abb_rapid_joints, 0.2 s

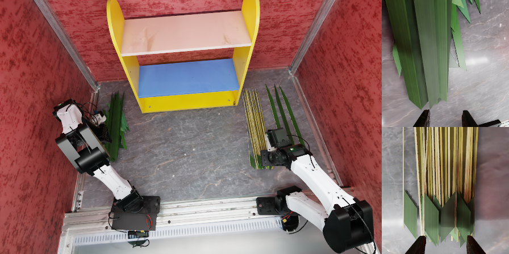R joints 17 57 33 -49 4 14, 190 -262 63, 30 1 -95, 4 -100 0, 37. L joints 38 107 84 -79 13 33, 257 456 92, -3 -30 -95, 10 -95 29, 30. Camera -150 47 968, 48 3 -88, 1 -100 -2
T_ROB_R: MoveAbsJ [17.0,56.8,33.2,-49.3,3.5,13.8], vmax, fine, tool0;
T_ROB_R: g_MoveTo 37.1;
T_ROB_L: MoveAbsJ [37.8,106.8,83.6,-78.7,13.0,33.1], vmax, fine, tool0;
T_ROB_L: g_MoveTo 29.6;

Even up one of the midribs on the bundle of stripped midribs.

T_ROB_R: MoveAbsJ [17.0,56.7,33.3,-49.4,3.5,13.8], vmax, fine, tool0;
T_ROB_R: g_MoveTo 38.3;
T_ROB_L: MoveAbsJ [37.7,105.0,83.4,-78.8,13.0,32.9], vmax, fine, tool0;
T_ROB_L: g_MoveTo 30.0;
